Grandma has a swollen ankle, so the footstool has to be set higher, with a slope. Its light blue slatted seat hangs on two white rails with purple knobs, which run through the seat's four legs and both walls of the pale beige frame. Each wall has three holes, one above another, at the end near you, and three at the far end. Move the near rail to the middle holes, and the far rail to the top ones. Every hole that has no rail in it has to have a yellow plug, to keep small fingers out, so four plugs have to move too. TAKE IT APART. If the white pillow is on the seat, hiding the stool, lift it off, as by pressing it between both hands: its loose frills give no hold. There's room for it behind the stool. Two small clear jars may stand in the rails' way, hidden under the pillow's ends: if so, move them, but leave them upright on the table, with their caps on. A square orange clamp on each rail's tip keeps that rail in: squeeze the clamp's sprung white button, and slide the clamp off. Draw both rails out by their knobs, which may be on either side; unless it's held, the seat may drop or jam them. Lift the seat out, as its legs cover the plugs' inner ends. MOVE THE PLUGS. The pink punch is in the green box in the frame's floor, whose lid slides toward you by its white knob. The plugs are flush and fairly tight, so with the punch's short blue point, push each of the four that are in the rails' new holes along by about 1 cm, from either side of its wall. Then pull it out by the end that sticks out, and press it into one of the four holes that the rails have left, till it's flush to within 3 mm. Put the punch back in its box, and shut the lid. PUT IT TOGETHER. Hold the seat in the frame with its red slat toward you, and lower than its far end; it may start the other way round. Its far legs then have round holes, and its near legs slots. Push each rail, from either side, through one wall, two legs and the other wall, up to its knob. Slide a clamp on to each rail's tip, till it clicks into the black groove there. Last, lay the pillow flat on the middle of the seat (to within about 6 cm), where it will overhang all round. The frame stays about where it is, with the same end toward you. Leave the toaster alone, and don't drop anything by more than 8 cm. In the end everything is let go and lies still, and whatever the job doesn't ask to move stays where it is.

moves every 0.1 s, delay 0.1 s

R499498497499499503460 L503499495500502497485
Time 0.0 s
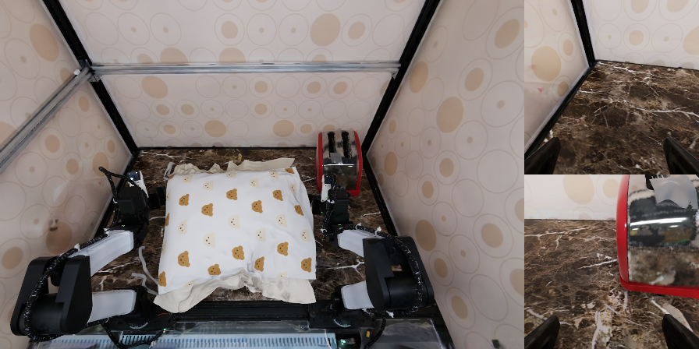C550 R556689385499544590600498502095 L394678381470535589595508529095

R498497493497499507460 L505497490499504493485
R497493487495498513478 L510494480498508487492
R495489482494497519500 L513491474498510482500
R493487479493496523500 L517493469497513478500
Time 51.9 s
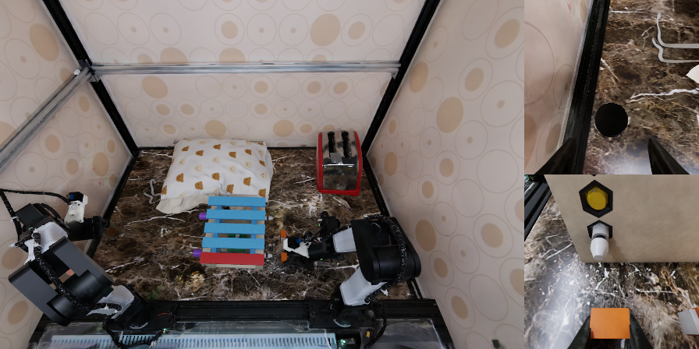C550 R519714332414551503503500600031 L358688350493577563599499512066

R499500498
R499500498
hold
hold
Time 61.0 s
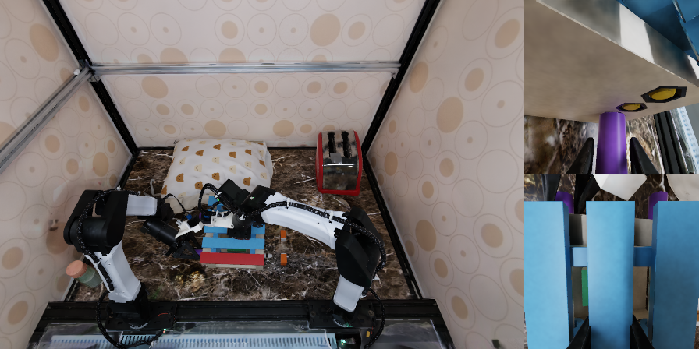C550 R477683344468593520502479598032 L447705331580550468498449414032

R500499499500500500506 L500500500500500500493
R500499498 L500500500500500500493
L500500500500500500493
L500500500500500500495
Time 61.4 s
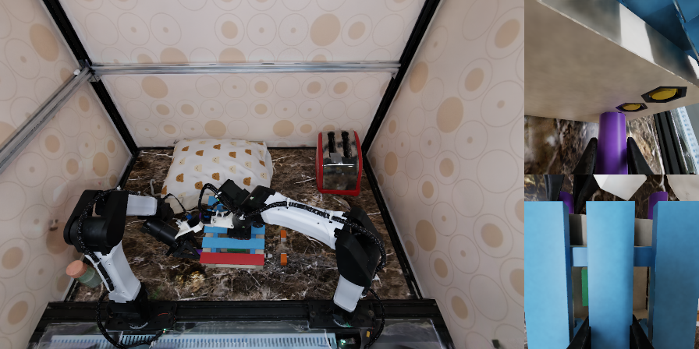C550 R477683344468593520502479598032 L447705331580550468498449414025

L500500500500500500495
R501498500 L500500500500500500506
R501496501
R509500500499501496500 L491502497500502501500
R517503499498502492500 L482503495501504503500
R516504498498502493500 L477503495501504503500
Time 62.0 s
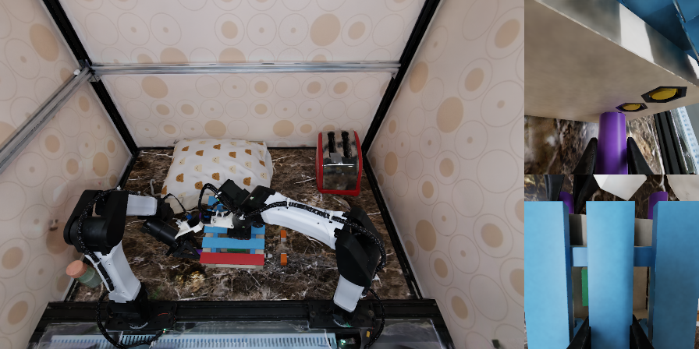C550 R477683344468593520502479598032 L447705331580550468497449414025

R514505500498502493500 L474503495500504503500
R514505499498502494500 L474503495499504503500
R514504498498501494500 L474503495497504503500
R514503498499501494500 L474503495497504503500
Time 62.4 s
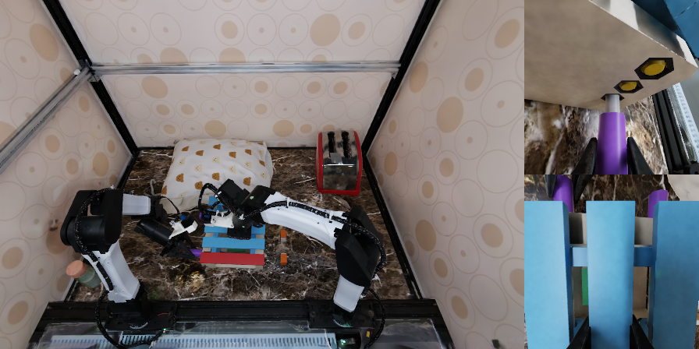C550 R477683344468593520503480598032 L443705331581551470497452412025

R513502498499501494500 L474503495497504503500
R511502499499501495500 L474503495497504503500
R509503500499500496500 L475502495497504503500
R504500499499500498500 L475502495497504503500
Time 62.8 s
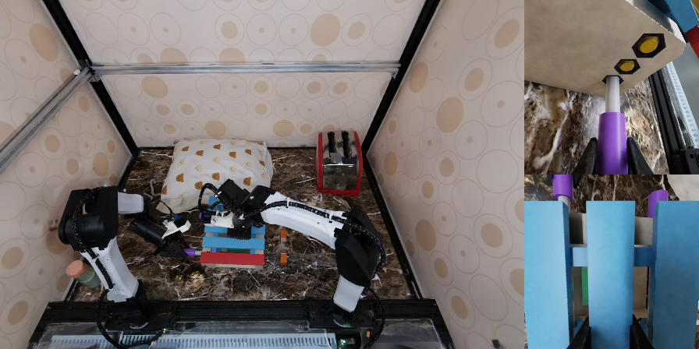C550 R477683344468593520503480598032 L436705332581551470497452412025

R500498499500499500500 L476502495497504502500
R498496500 L476502495497504502500
R498495500500499501500 L476502495496504502500
R499495500 L481502495497504502500
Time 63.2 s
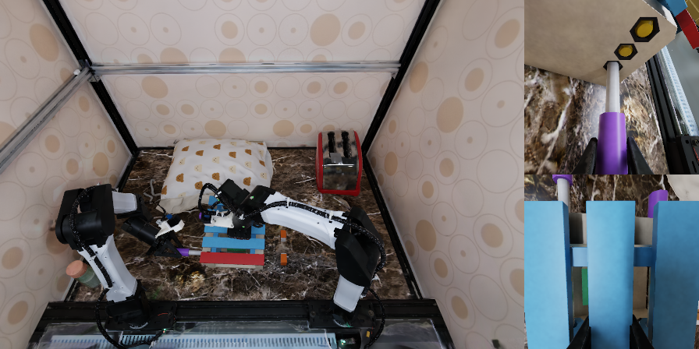C550 R477683344468593520503480598032 L432705332581551470497452412025

R499496500 L483503495497504502500
R499497500 L484503496497503501500
R499497500 L483503496497503501500
R499498500 L484503496496503502500
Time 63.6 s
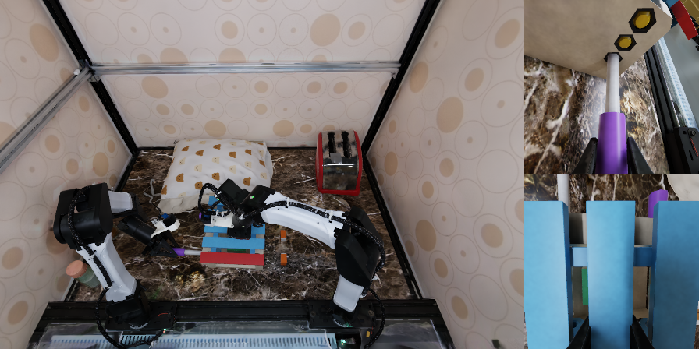C550 R477683344469593520503480598032 L428705332580551470497453412025

R499497500 L485502497497502501500
R499497499 L485501498496501500500
R499497499 L486501498496500500500
R499497499 L488501498496500500500
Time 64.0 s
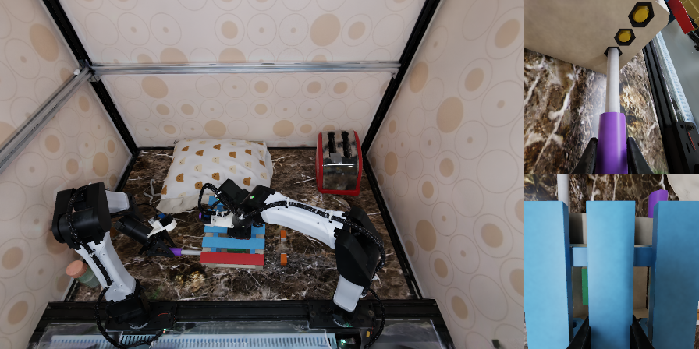C550 R477683344469593520503480598032 L425705332581551469497452413025

R499497499 L491501499
R499497499 L493501499
R499497499 L493501499
R499497499 L493501499
R499497499 L494501499
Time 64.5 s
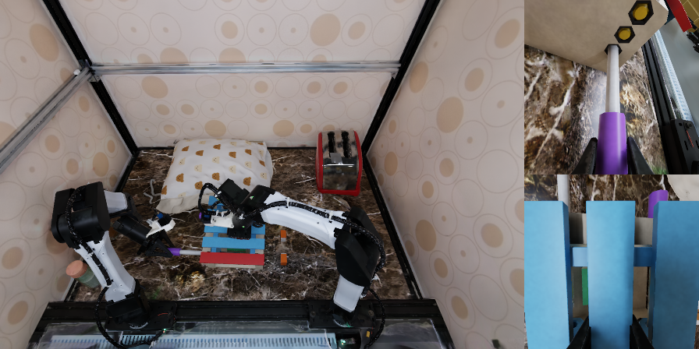C550 R477683344468593520503480598032 L424705332581550469497451413025

R499497500 L495501499
R499498500 L497501499
R499498499 L498501499
R499498499 L498500499
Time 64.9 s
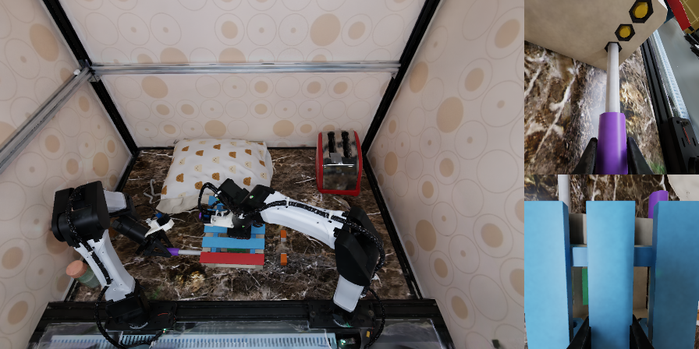C550 R477683344469593520503480598032 L423705332581549468497449414025

R499498500
R500498500
R500498500
R499498499
R499498499
hold
R500498500 L500501499500501500518
L500501499500501500518
L501500499500501500511
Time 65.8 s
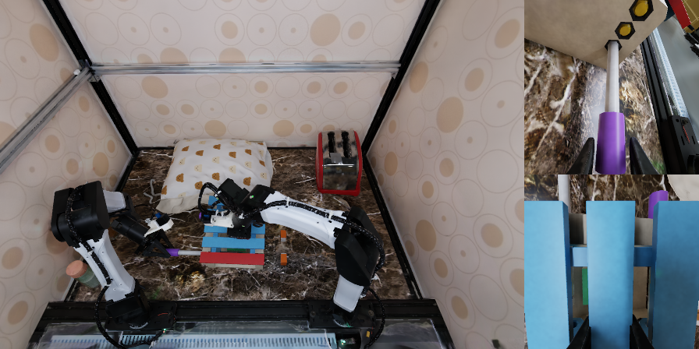C550 R477683344468593520503480598032 L422705332580550468497449414036

L503500498
L504500498
L504499499
L511500498500501502500
L519500498500503505500
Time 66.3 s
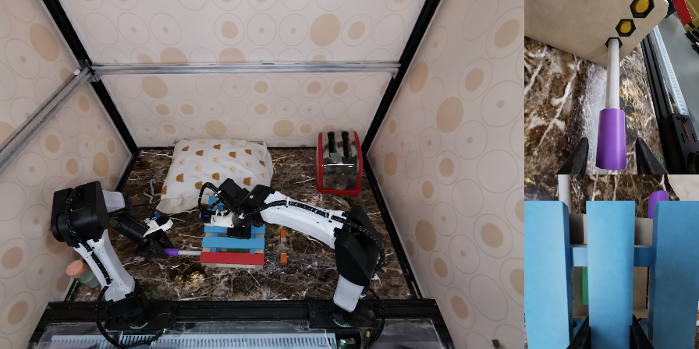C550 R477683344468593520503480598032 L422705332580551468497449414042

L526501499500505508500
L527499503503504511500
L519499506503501509500
L517499506503499508500
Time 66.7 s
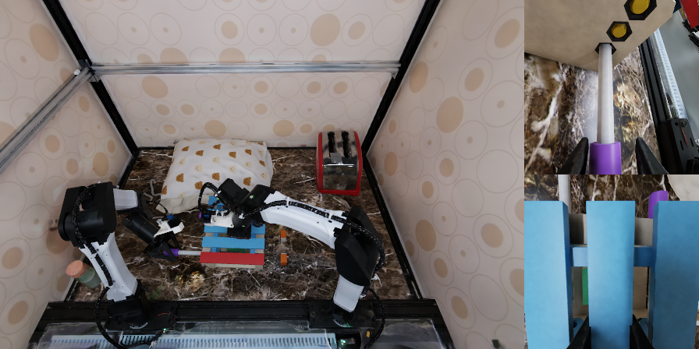C550 R477683344468593520503480598032 L429705330572556459492448415042

L516501506502498507500
L516500505502499507500
L515499505503499506500
L510499506503498504500
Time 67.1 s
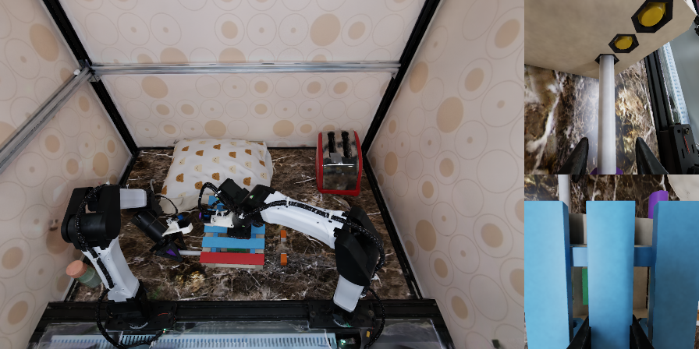C550 R477683344468593520503480598032 L433706330568560457494447415042

L508499506503498503500
L509499505503498503500
L511499505504499503500
L511498505504500504500
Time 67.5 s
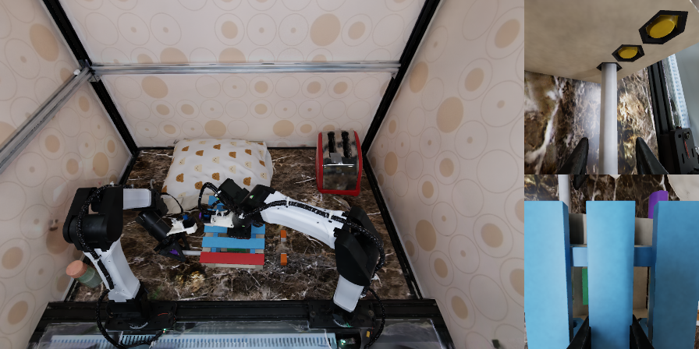C550 R477683344468593520503480598032 L436706330564563456495446416042

L509498505504499503500
L506499505504499502500
L503499506504498501500
L502499506504498501500
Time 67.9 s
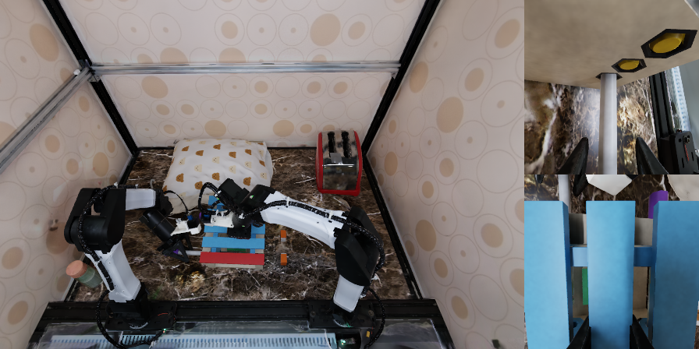C550 R477683344468593520503480598032 L438706330562564455495446416042

L502498506504498501500
L502498505504499500500
L502498504504499500500
L502499502
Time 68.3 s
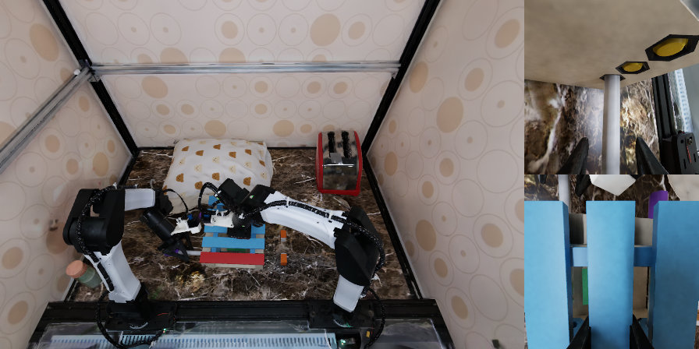C550 R477683344468593520503480598032 L438706331562566457497447415042

hold
hold
L501500501500500499495
L501500500500500499495
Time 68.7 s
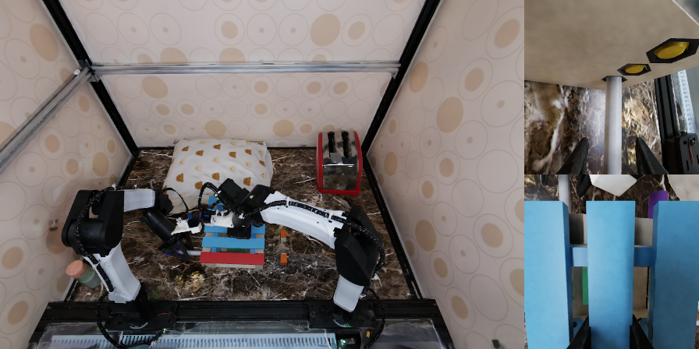C550 R477683344468593520503480598032 L439706331562567459497449414041

L501499500499500499492
L501499500499500499492
L501499500499500499492
L501499500500500499492
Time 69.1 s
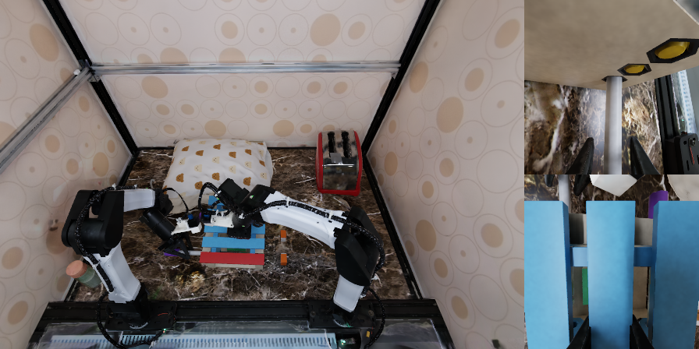C550 R477683344468593520503480598032 L439706331562567459497450414030

L501499500499500499492
L500500500499500500492
L500500500499500500492
L500500500500500500492
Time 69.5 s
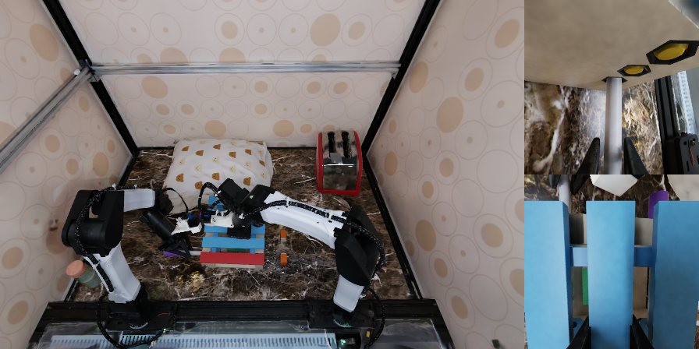C550 R477683344468593520503480598032 L439706332562567459497450414019

L500500500500500500493
L500500501500500500494
L500500501500500500495
L500500501500500500495
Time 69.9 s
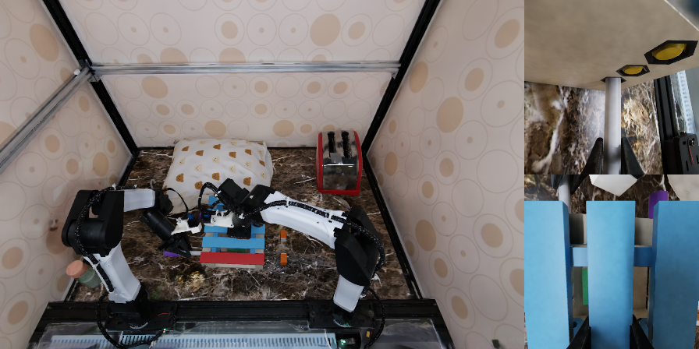C550 R477683344468593520503480598032 L439705331562567459497449414014

R500499500 L489501499500502502506
R500498500 L478502497500504503500
R500499501 L473502497500504503500
R500500501 L469501497499503504500
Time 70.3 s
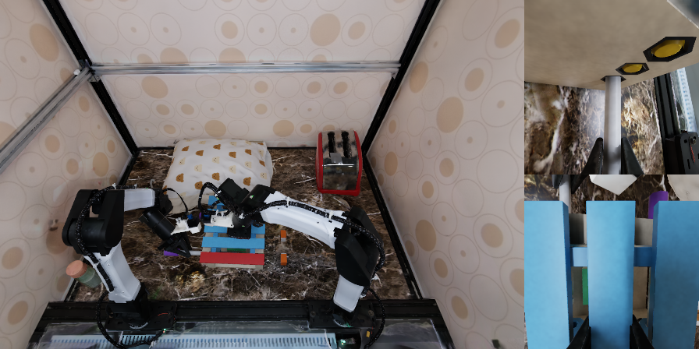C550 R477683344468593520503480598032 L438706332562566458495450414015

R500501500 L469501497499503504500
R500501499 L469501497500504504500
R500500500 L469501497500503504500
R501499501 L470500497500503504500
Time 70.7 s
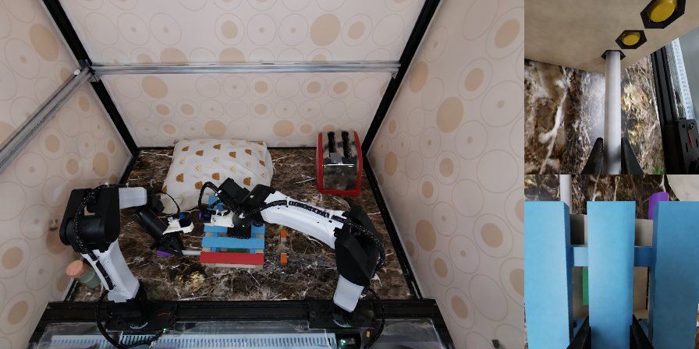C550 R477683344468593519502480598032 L432706332563566458495450414015

R501500501 L470500497499503504500
R501501502 L470500497499503504500
R501501501 L469501497499503504500
R501501500 L469501496499503504500
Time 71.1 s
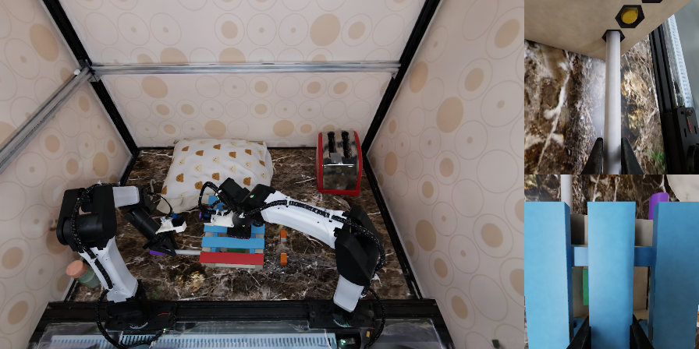C550 R477683344467593519503481598032 L425706332563566459495451413015

R501500500 L469500497499503504500
R502499501 L469500497499503504500
R502500501 L470500497499503504500
R502501502 L470500496499503504500
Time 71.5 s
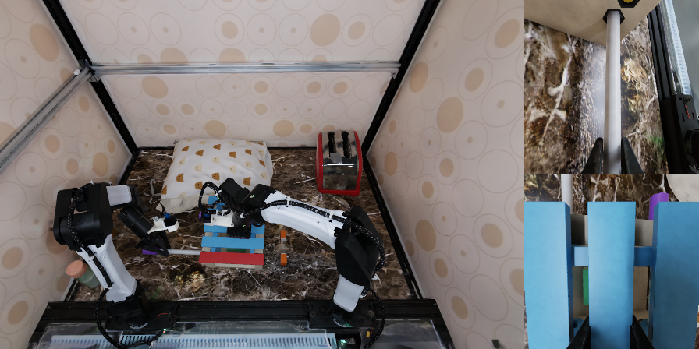C550 R477683344467593519503481598032 L419706333562566459495451413015

R502501501 L471500496499503503500
R502501500 L472500496499502503500
R502501500 L479500496498502503500
L481500496498502503500
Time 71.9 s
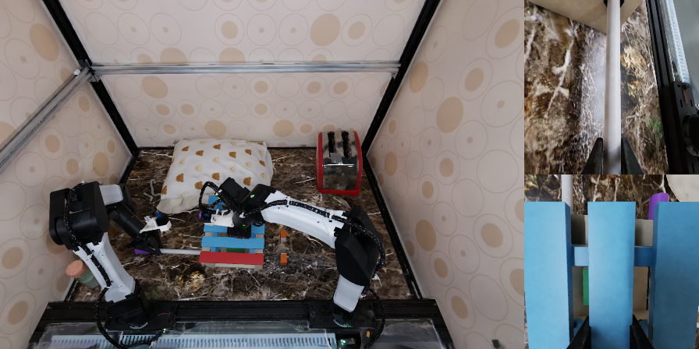C550 R477683344467593519503481598032 L412706333562567459495451413015

R502500500 L483500496498502502500
R502499501 L484501496498501502500
R502499501 L486501496497501502500
R502499501 L488499495497500501500
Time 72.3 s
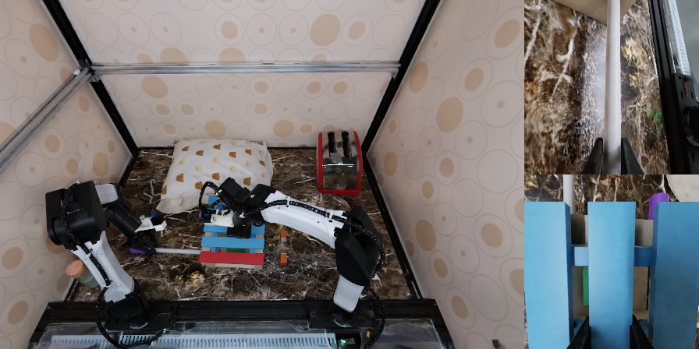C550 R477683344467593519503481598032 L408706334562568460496452412015

R502500501 L488498495497500500500
R502501501 L487497495496499500500
L490497493496501500500
L494497492495502500500
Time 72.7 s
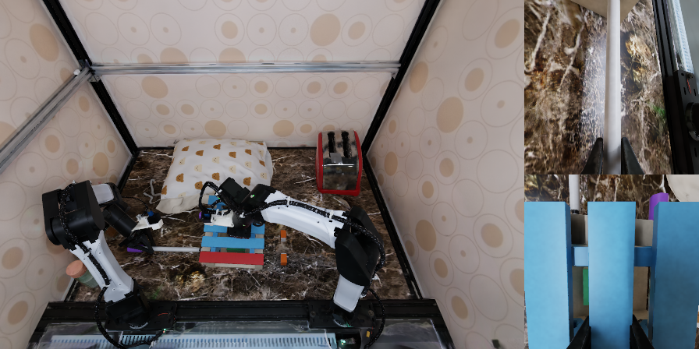C550 R477683344467593519503481598032 L406706335563568462498453412015

L496497490495502500500
L496497490495502500500
L496497490496502500500
L496497490496502500500
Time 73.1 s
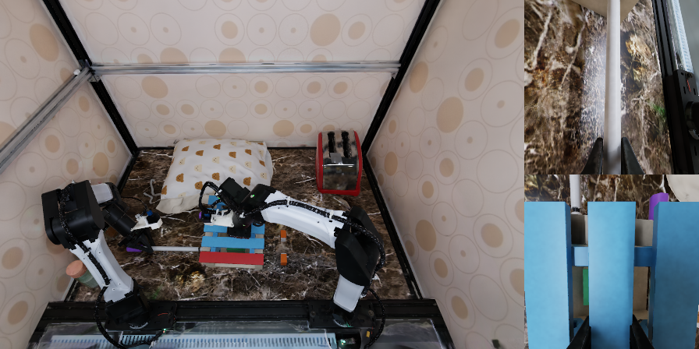C550 R477683344467593519503481598032 L405706335563568462498453412015

L497498492496502501500
L499499494497501500500
L500500496
L500500498
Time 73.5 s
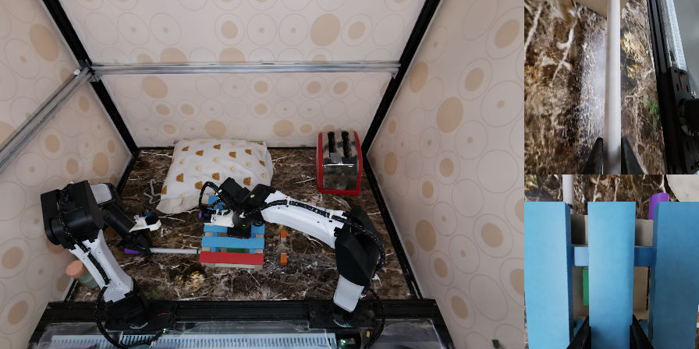C550 R477683344467593519503481598032 L404705334562567459497450413015

hold
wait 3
L495501501501498501500
L489502503503496501500
L492504505510493502500
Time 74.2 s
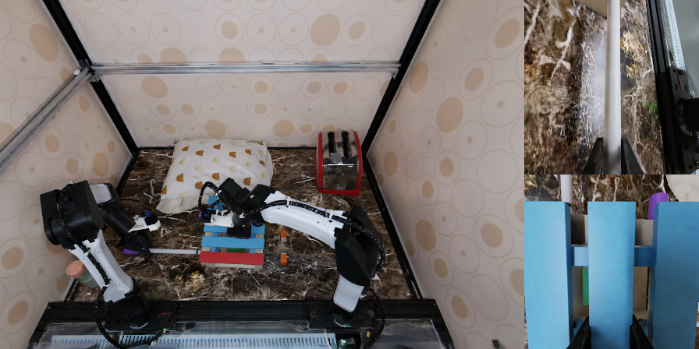C550 R477683344467593519503481598032 L404705333562566459497450414015

L497506508516490504500
L504508512522489505500
L505506519527486506500
L504507525530484506500
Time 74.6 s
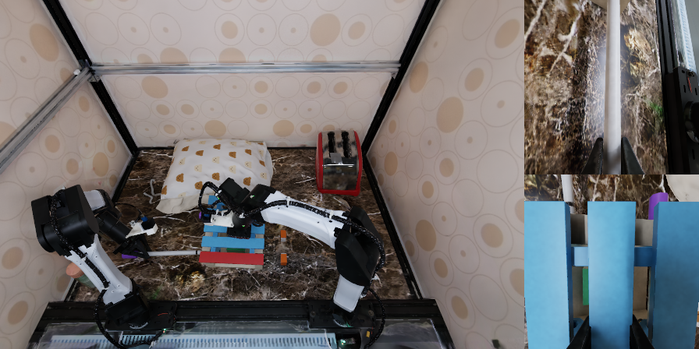C550 R477683344467593519503481598032 L403707331564570470505457410015

L503508527530483505500
L503508529530484505500
L502506530530484505500
L500508529526487504500
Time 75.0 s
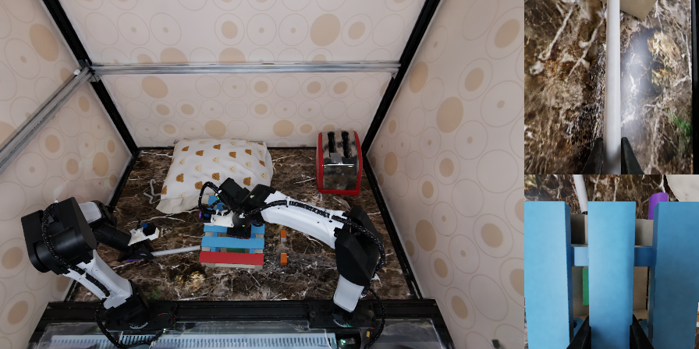C550 R477683344467593519503481598032 L406709332563577494519478404014

L497509528522489503500
L495512527517492502500
L495514524513494502500
L495509521511496502500
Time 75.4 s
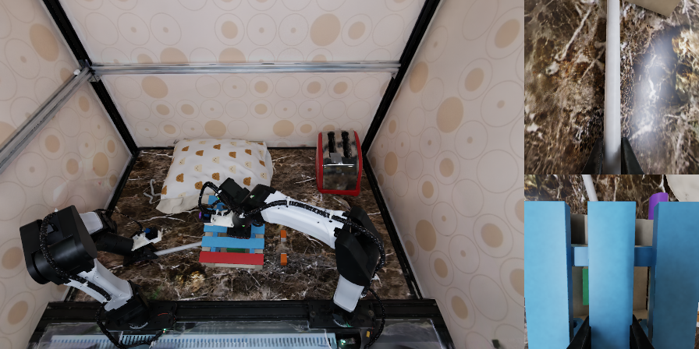C550 R477683344467593519503481598032 L407713334562578509526490404014

L496505519509497501522
L497500517508497500522
L498499515507497500514
L498499514507497500500
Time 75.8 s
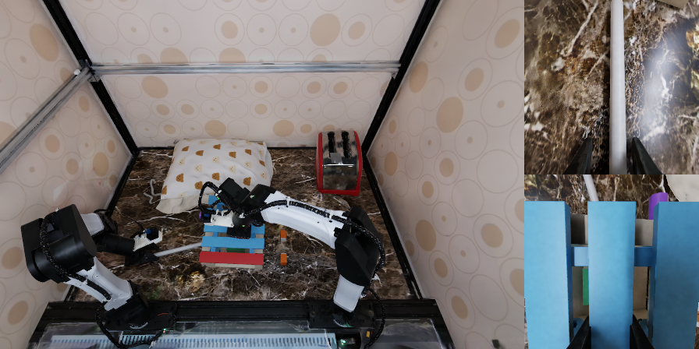C550 R477683344467593519503481598032 L406715336560579512527494404035

L498499514507497500500
L499499511506498500500
L501493508504499500505
L503486506503499500505
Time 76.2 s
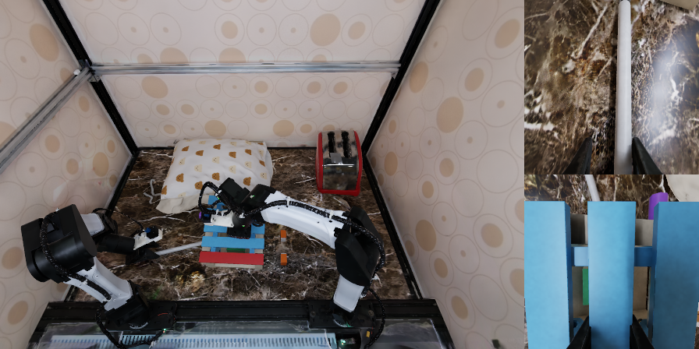C550 R477683344467593519503481598032 L406715338560578516529497404035

L503482504
L504480503
L504484502
L503489502
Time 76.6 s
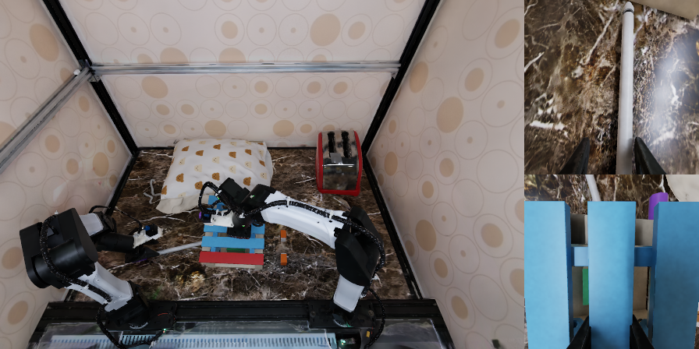C550 R477683344467593519503481598032 L406712339560578519531500405040

L501493501
L500494501
L500494502
L500494502
